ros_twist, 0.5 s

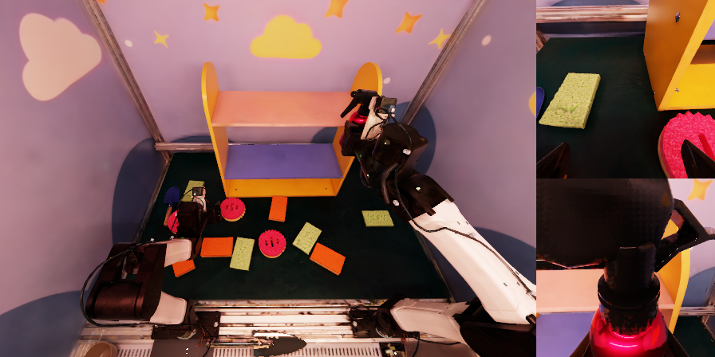R 400 -180 462, 100 -1 -6, -1 -100 -5, 48. L 394 301 84, 90 0 -43, -1 -100 -2, 98. Camera -54 62 799, 63 -1 -78, -1 -100 1

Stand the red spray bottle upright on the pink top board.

right_twist: {linear: {x: 0.125, y: 0.019, z: 0.092}, angular: {x: -0.01, y: 0.00, z: 0.27}}
right_gripper: {position: 0.004}
left_twist: {linear: {x: 0.000, y: 0.000, z: 0.000}, angular: {x: 0.00, y: 0.00, z: 0.00}}
left_gripper: {position: 0.098}
